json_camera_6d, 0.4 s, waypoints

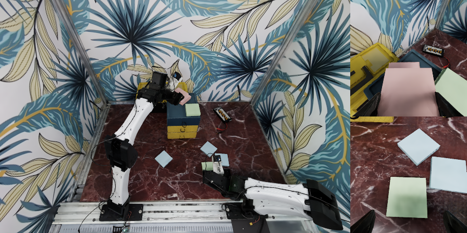R 203 295 824, -7 -8 99, 100 -6 7, 94. L 12 -122 831, 56 -12 82, 72 55 -42, 74. Camera 882, 2 -62 -78
{"right": {"position": [0.203, 0.295, 0.824], "rotation": [-0.050, -0.995, -0.082, 0.996, -0.056, 0.065], "gripper": 0.094}, "left": {"position": [0.012, -0.122, 0.831], "rotation": [0.398, -0.828, -0.395, 0.725, 0.548, -0.418], "gripper": 0.074}}

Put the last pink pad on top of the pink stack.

{"right": {"position": [0.194, 0.296, 0.835], "rotation": [-0.047, -0.995, -0.082, 0.997, -0.052, 0.060], "gripper": 0.094}, "left": {"position": [0.022, -0.137, 0.838], "rotation": [0.385, -0.832, -0.400, 0.737, 0.537, -0.409], "gripper": 0.063}}
